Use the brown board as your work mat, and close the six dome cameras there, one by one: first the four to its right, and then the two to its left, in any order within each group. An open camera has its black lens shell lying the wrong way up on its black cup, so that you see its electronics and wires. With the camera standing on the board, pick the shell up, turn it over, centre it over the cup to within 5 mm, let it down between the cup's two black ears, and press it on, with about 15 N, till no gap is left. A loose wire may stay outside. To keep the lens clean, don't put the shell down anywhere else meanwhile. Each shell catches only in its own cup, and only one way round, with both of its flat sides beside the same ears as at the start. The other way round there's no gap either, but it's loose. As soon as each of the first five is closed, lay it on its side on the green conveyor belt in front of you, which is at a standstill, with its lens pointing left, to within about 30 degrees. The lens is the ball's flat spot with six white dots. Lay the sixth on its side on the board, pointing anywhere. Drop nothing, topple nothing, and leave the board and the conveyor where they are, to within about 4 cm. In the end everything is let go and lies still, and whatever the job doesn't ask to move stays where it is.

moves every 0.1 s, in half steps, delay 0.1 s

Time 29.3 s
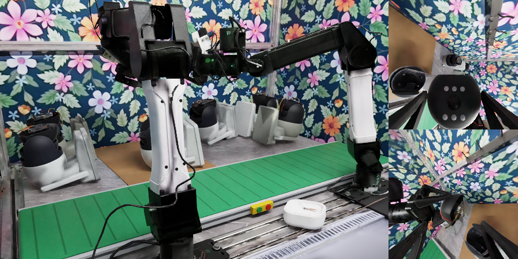C516 R484521488408506539536552578096 L464527493527549583540416537092

R549510489505544468494 L495586493466520577490
R554518486506550464494 L493580493464520577490
R561542476508556459487 L490572495464518575490
R565568471511560453487 L488566495466516571490
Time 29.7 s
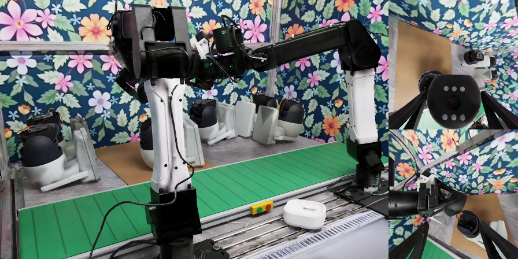C516 R488527481418522553558540571088 L465539493513567573571443541092

R566608469518562446487 L487558493469512563490
R568642467523562438490 L485554492472510557490
R571650473527556438494 L487562493476506540490
R575636480530550443500 L491574493479502524490
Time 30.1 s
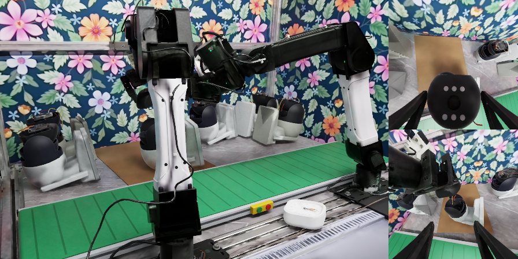C516 R493543469441538571580517558071 L465544493496576565588471538092

R569598495529540457500 L493568493483500512490
R562568507527532469500 L492544497489498507490
R548528519522524482500 L496516504495500506490
R534502524517518494500 L497512506
